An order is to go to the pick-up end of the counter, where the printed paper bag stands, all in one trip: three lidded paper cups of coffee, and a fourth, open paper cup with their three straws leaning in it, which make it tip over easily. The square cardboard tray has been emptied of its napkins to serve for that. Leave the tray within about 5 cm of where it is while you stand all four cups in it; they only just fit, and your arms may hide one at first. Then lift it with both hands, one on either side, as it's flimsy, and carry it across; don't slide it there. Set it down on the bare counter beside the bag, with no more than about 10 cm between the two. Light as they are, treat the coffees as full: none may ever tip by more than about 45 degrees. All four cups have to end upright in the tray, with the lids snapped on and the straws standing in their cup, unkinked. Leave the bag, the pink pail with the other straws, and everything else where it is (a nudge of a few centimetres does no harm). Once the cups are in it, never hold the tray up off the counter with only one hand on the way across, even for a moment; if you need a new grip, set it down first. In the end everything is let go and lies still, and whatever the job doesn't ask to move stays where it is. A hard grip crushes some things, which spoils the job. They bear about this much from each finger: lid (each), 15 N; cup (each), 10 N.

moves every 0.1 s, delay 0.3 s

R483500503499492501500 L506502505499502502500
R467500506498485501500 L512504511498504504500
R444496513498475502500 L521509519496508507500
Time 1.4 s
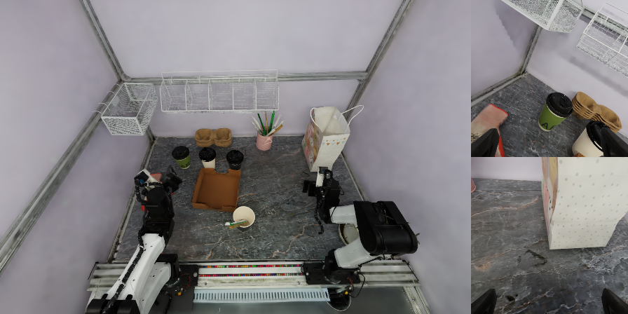C551 R595702375514538591599491488093 L422663357468516593584460536093

R428490519499467503500 L528513525494510509500
R421486522501464504500 L532513529494511510500
R419488520500462504500 L535510532495512511500
R419491517500462503500 L535505535497512511500
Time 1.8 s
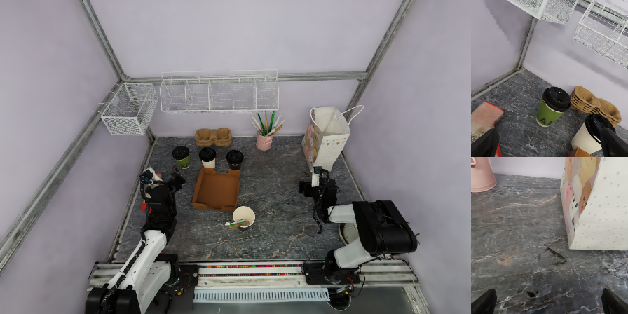C551 R586702376501540592600492502093 L426667360472520594587464533093

R419491515500461503500 L535506537498512511500
R420491513500461504500 L535509537497512511500
R420491511500461504500 L536511537497512512500
R420492509499461504500 L537512536497512512500
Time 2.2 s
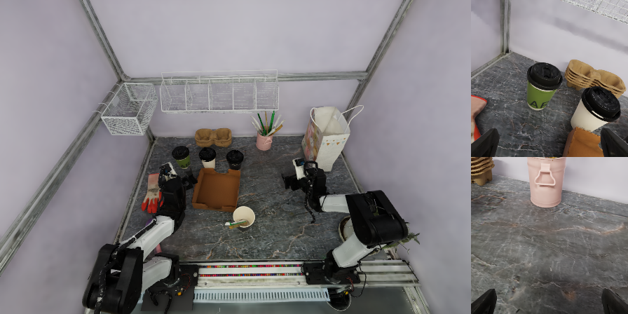C551 R562698384468539586593496537093 L436678369481531593594478526093

R420493507499460504500 L538513536497512511500
R422493507499461504500 L536514533497512511500
R423493507498462504500 L534513531497511510500
R434492507500468503500 L529509525499509508500
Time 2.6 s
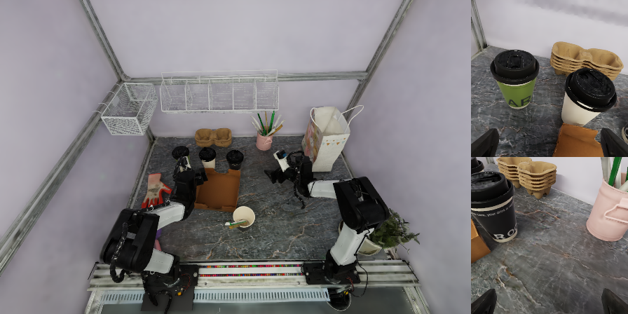C551 R539695391437536569574498568093 L447686380488537592598491516093

R445491506502474503500 L524506521499508506500
R467496499501483502500 L516500514500505503500
R483501495499489501500 L510497509501503502500
R492504492498493500500 L506496505
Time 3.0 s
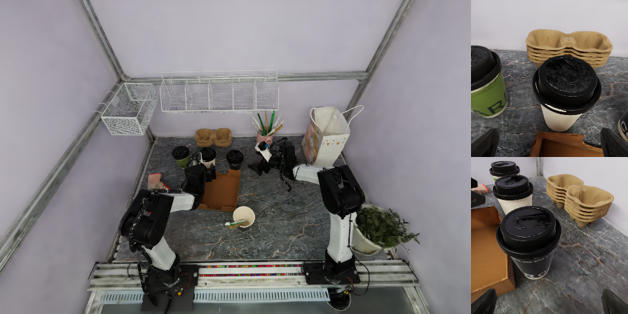C551 R516691398417532546548498588093 L456693388494542591600501506093

R494503495498495500500 L505498503
R494502497499496501500 L505498503
R494501498500496501500 L505498503
R495501498500497501500 L504499503
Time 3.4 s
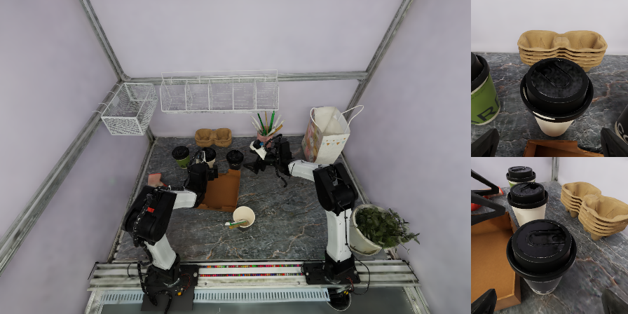C551 R512690398413531538539498592093 L458693390496541591600503504093

R496501498 L503500502
R497500498
R498499499
hold
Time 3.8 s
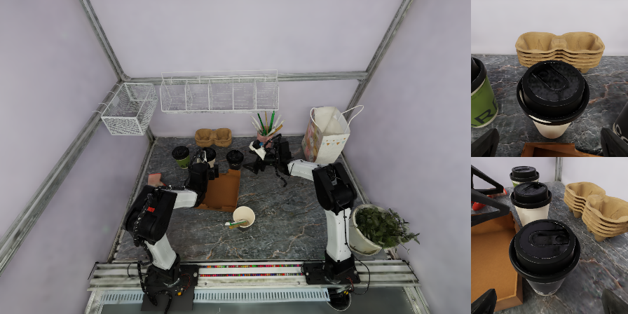C551 R511691398412531536537499593093 L459692391496541591600503503093

hold
hold
R490509506 L501506512501501499500
R479517510501501500500 L502512523502501499500
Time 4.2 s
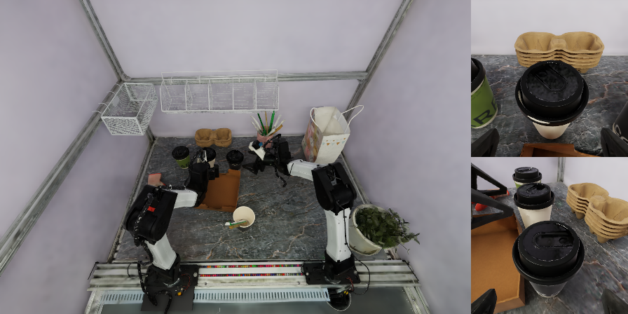C551 R510690397411530535536499593093 L459692391496541591600503502093

R470525512 L501518531
R468528512500502499500 L498519532
R473520513500503500500 L495512530502500499500
R478511515501504500500 L494507527
R489501513502504501500 L496500517
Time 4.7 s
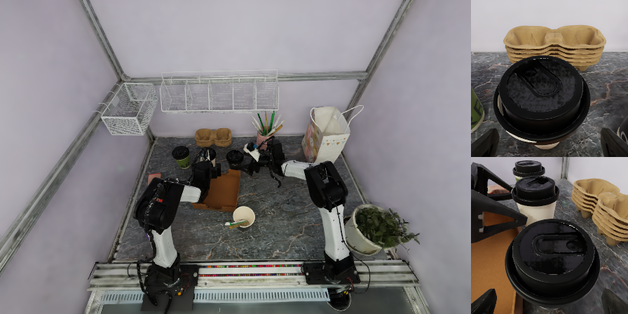C551 R503697399411531532533499594093 L461699398498542591600504501093

R496497510502504501500 L496498509
R501496507502504501500 L496497503
R502497507502504501500 L496497502
R503497507502504501500 L495497502
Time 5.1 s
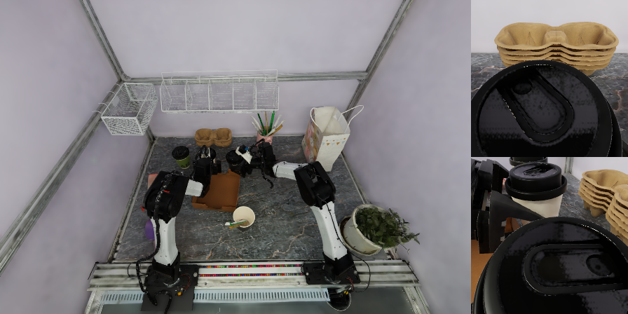C551 R495702400410532531533500595093 L461703405498542591600503501093

R503498506501504500500 L495497502
R503499504 L495498502
R502500503 L497499501
hold
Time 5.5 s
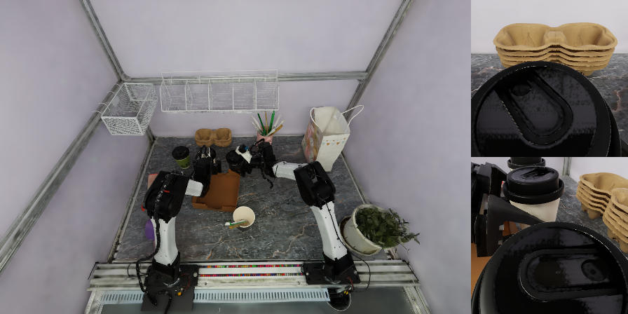C551 R495702401411531533534499594093 L461702405498541591600503500093

hold
hold
hold
hold
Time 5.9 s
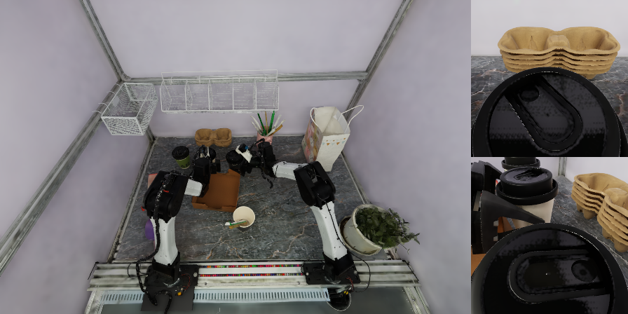C551 R495701402412531535536499593093 L460701406498540592600502501093

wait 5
R501500499500499500484 L500501499499499500483
R500500499500499500484 L500501499500499500483
R500499499500499500491 L500501499500500500491
hold
hold
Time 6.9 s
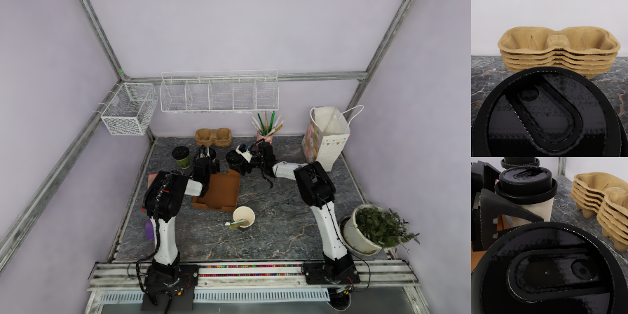C551 R495702402412531535536499593082 L460702406498540592600502501081

hold
hold
hold
hold
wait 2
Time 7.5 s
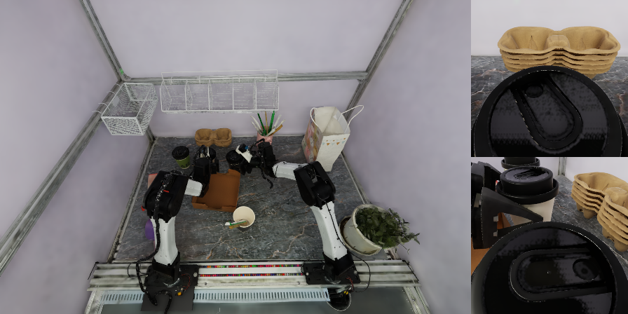C551 R495702402412531535536499593078 L460702406498540592600502501078

hold
R502490498497500499500 L500493497496500501500
R503480496494500498500 L501484494493501502500
R502457507496502498500 L509463500493509502500
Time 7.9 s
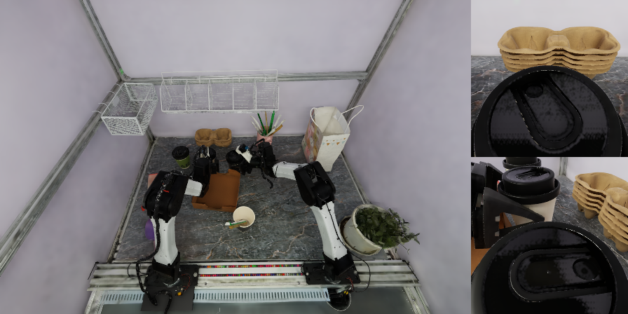C551 R495702402411531534536499593078 L460702406498540592600502501078

R500435520500503500500 L517441507496516501500
R493424504506504503500 L518426493503525499500
R489424480510505505500 L512425472506530498500
R486450453507504504500 L507454446506532499500
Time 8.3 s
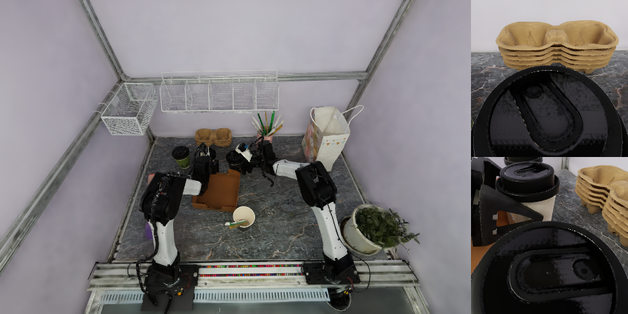C551 R495699402412536532535503594078 L461699405501545589600504497078

R478473440506501504500 L508482433504534500500
R477497446503500502500 L509510439500529501500
R483512458501500501500 L508516451499523501500
R492504483502503501500 L508502472502515500500
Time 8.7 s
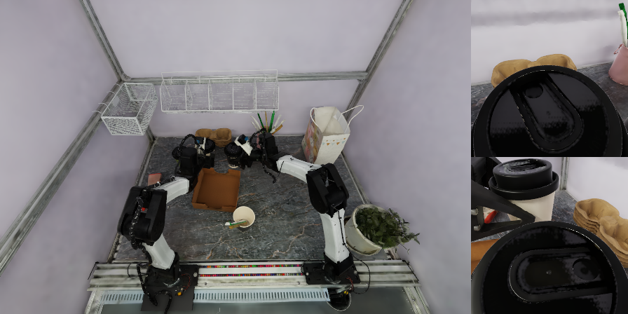C551 R493681394412532535536500593078 L461680397523539589596503473078

R498492499504504503500 L507488486505510500500
R498479508507504504500 L506479497507506500500
R498478508507504504500 L504479500507504500500
R499480507506504504500 L502481500506502499500
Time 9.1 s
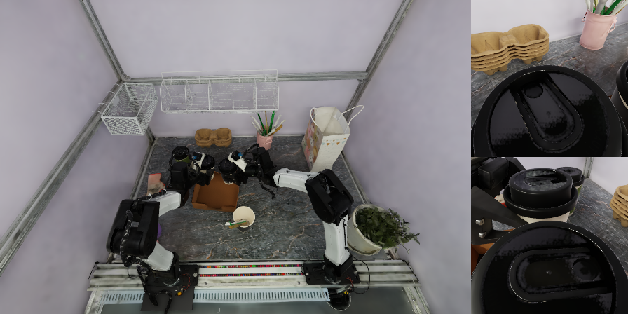C551 R488689378411536529532503595078 L462689383540546580589501455078

R499480506506503504500 L501482500505502499500
R499482505505502503500 L501484500505501499500
R499489502503501502500 L500490501503500500500
R499497501 L501496501
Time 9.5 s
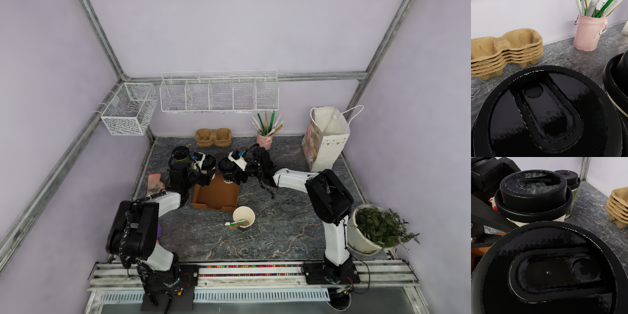C551 R488687379412534532534501594078 L463687382543543579588502452078

hold
R499503499
R499503499
R499503499
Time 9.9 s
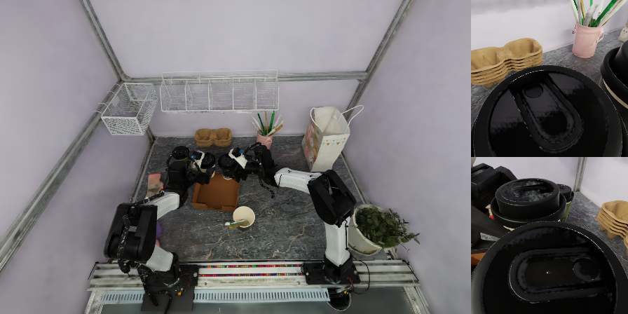C551 R488683380411531534536498593078 L463684382543540581587503452078

R499503499
R499503499
R500503499
R500503500
R500503500
R500503500
R500503500
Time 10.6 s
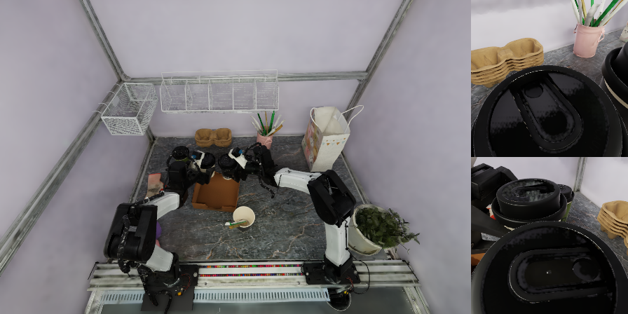C551 R488683380411531534536499593078 L463684382543540581588503452078

R500503500
R500503500
R500502500
R500503500
R500502500
R499509501501500501500 L501504502502501499500
R499515502502500502500 L501509503505501499500
R499528501 L502521503504501499500
R500538500 L502536499
R500538499500500500500 L502541495
R500531499 L502537494499501500500
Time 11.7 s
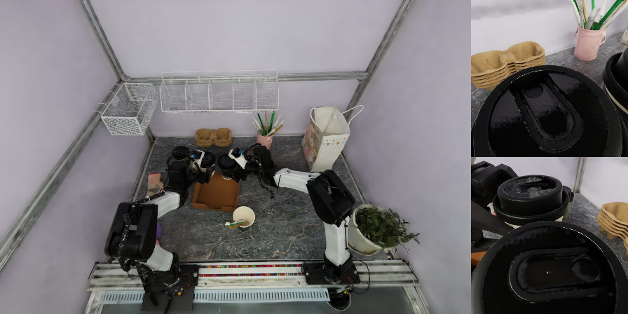C551 R488684381411529535536498593078 L463683384542538582588505453078

R500522500501500500500 L502529494499501500500
R500519499501500500500 L502526494498501500500
R501514499 L502521493
R501510499 L502517493
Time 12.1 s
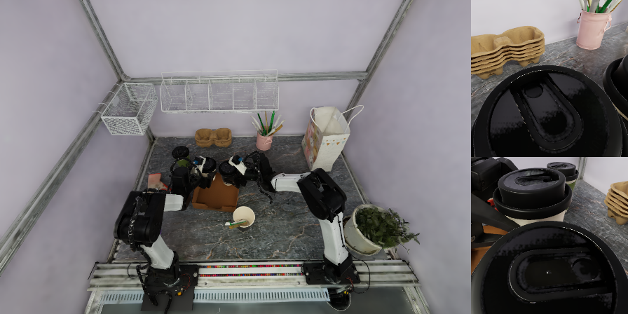C551 R488697380411532534536499593078 L462695384542540582588504453078

R501507499 L502513493
R500505499 L502512493
R501506499 L502513493
R501506499 L502513493
